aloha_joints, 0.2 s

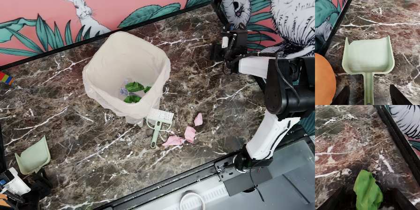R joints -17 119 63 11 2 3, 481 -457 13, 66 -24 -71, -34 -94 0, 72. L joints 43 50 15 -10 22 21, 226 420 65, 72 15 -68, 21 -98 1, 57. Camera 131 -10 750, 26 -10 -96, -36 -93 0
[0.751, 0.877, 0.258, -0.182, 0.381, 0.366, 0.58, -0.290, 2.073, 1.098, 0.192, 0.028, 0.050, 0.74]

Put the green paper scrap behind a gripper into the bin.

[0.751, 0.877, 0.258, -0.183, 0.381, 0.366, 0.57, -0.285, 2.082, 1.114, 0.178, 0.041, 0.058, 0.63]
